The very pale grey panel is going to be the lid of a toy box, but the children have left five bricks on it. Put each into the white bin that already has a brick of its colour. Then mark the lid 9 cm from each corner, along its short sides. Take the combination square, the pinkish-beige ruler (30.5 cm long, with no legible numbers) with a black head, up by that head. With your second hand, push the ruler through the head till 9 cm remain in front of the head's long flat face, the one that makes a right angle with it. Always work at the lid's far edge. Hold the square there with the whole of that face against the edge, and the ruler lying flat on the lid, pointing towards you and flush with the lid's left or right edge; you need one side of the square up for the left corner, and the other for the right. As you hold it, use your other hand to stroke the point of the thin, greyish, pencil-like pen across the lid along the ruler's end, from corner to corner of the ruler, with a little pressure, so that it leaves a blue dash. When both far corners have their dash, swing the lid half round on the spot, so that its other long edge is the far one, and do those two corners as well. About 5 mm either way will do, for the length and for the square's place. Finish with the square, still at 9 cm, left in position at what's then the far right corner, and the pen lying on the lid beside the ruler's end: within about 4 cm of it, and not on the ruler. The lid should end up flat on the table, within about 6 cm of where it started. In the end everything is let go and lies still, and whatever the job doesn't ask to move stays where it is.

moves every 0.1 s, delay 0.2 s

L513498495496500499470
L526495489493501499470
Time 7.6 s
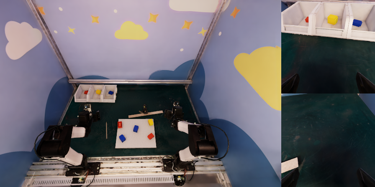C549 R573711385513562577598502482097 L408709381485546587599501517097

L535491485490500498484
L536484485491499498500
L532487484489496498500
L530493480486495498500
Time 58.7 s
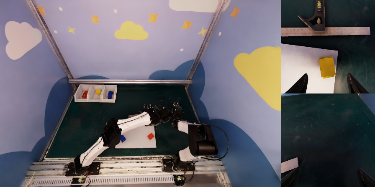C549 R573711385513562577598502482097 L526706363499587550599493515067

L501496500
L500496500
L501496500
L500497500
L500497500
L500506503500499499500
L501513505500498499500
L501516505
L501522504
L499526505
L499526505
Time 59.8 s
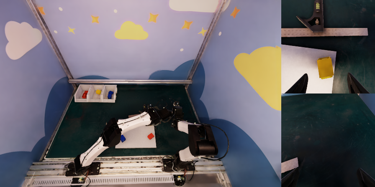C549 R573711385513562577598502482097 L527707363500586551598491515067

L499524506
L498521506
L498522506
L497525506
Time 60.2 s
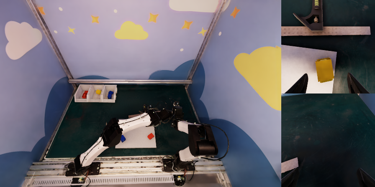C549 R573711385513562577598502482097 L528709363501586551598490515067

L496527506
L496529505498499502500
L496527504498499502500
L496524504498499502500
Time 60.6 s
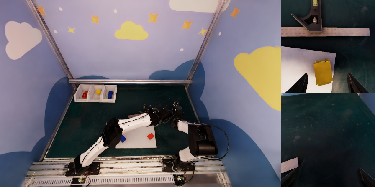C549 R573711385513562577598502482097 L528710364502586552598489515067

L496522503498499502500
L496521503498499502500
L495521503498499503500
L495521503498499503500
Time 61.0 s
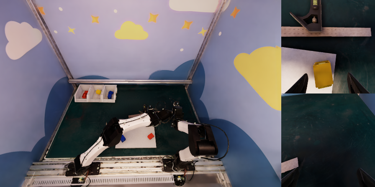C549 R573711385513562577598502482097 L528711365502586552598488515067

L496519502498499503500
L497516500498500502500
L499509499
hold
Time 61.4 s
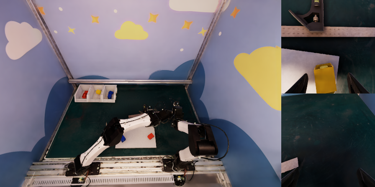C549 R573711385513562577598502482097 L527716366499586551598491517067

L502497500
L502497500
L501497499
L501498499
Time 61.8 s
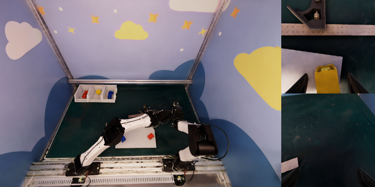C549 R573711385513562577598502482097 L526717366499586551598491517067

L501498499
L501498500
L501497500
L501497500
L500497500
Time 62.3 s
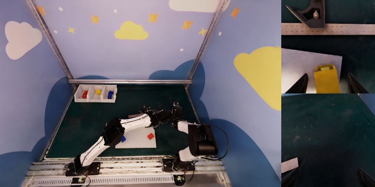C549 R573711385513562577598502482097 L527717365499587550598491516067

L500497500500500500495
L500497500500500500495
L500498500500499500490
L500497500500499500490
L500497500500499500490
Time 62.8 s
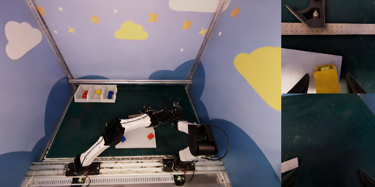C549 R573711385513562577598502482097 L527717365499587550598491516060

L500499500500500500490
L499501500500500500490
L499502500500500500490
L499502500500500500490
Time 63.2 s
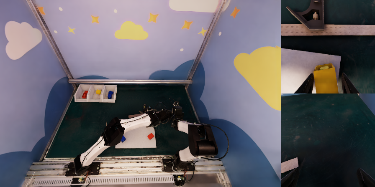C549 R573711385513562577598502482097 L527716365500587550598491516044

L499502500500500500490
L500502500500500500490
L501502500500500500490
L501501500500500500495
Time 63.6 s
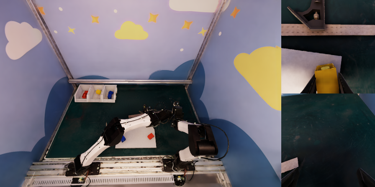C549 R573711385513562577598502482097 L527716365499587550598492516035

L501501500500500500495
L498488501500500500495
L496474502500500500505
L485466507
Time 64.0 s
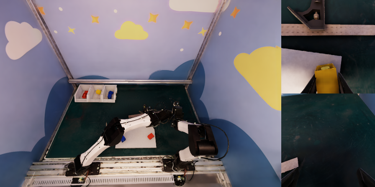C549 R573711385513562577598502482097 L527716365499587550598492516035

L476461513
L465464517501502500500
L460467519
L462471519502504500500
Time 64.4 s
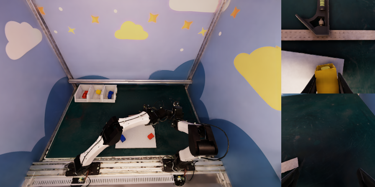C549 R573711385513562577598502482097 L520712369497587549598493518035

L467474520502505498500
L469477520502505498500
L468477520502505498500
L469476521503505498500
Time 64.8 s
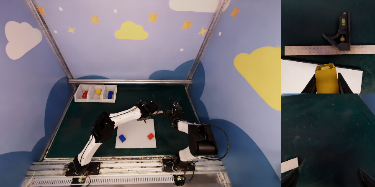C549 R573711385513562577598502482097 L506708375495588548598496517035

L469475522503506498500
L469475521503506498500
L469476521503506498500
L468477521503506498500
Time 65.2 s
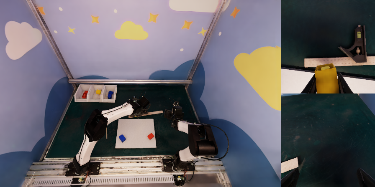C549 R573711385513562577598502482097 L493705381495588547599497516035

L469477521503506498500
L469477521503506498500
L469477521503506498500
L468477520503506499500
